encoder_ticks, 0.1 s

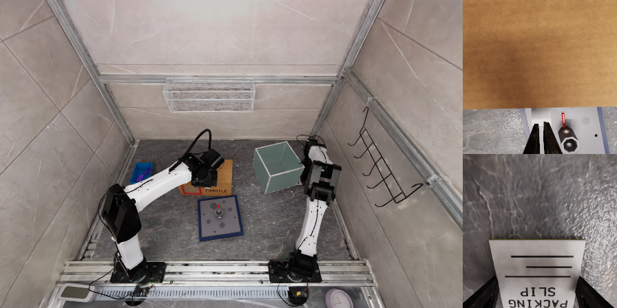R joints -16 139 113 -62 5 74, 451 -457 13, 0 -9 -100, -100 2 0, 75. L joints -43 106 93 -60 -15 -39, 328 52 168, 37 -1 -93, -4 -100 -1, 5. Camera -131 -48 905, 65 -1 -76, 0 -100 1
1863,3627,3329,1342,2104,2888,75,1557,3248,3105,1360,1875,1604,5

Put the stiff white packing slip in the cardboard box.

1859,3620,3347,1318,2104,2884,70,1542,3209,3076,1418,1898,1622,26
